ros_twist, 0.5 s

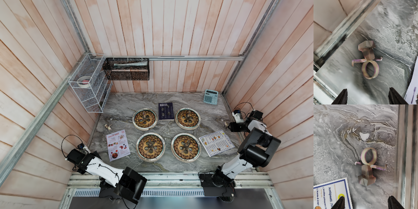R 327 -495 78, 49 3 -87, 6 -100 -1, 51. L 106 461 78, 37 32 -87, 66 -75 0, 49. Camera -138 49 907, 64 1 -77, 0 -100 -2

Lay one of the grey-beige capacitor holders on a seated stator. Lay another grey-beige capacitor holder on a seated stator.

right_twist: {linear: {x: 0.019, y: -0.004, z: -0.062}, angular: {x: 0.00, y: 0.00, z: 0.00}}
right_gripper: {position: 0.052}
left_twist: {linear: {x: 0.019, y: 0.014, z: -0.059}, angular: {x: 0.01, y: 0.00, z: 0.03}}
left_gripper: {position: 0.050}
